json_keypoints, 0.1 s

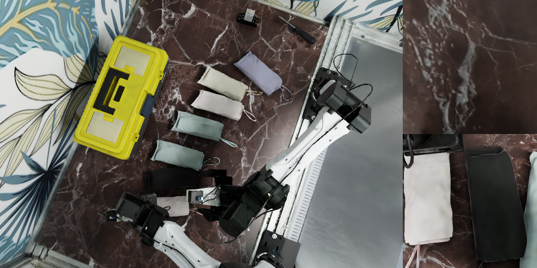R 281 153 136, 66 25 -71, 33 -94 -2, 94. L 447 285 21, 34 18 -92, 43 -90 -2, 66. Camera 312 72 909, 4 -11 -99, -94 -35 0
{"right": {"points": [202.3, 123.2, 221.5, 262.4, 206.5, 137.2, 300.2, 98.8, 135.1]}, "left": {"points": [406.6, 263.7, 131.7, 465.7, 246.1, 20.1, 428.8, 323.6, 21.4]}}

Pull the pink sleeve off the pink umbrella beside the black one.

{"right": {"points": [191.9, 141.9, 209.6, 250.5, 226.0, 125.0, 292.6, 119.8, 125.7]}, "left": {"points": [404.8, 267.8, 146.0, 455.2, 269.5, 34.8, 435.1, 310.0, 35.5]}}
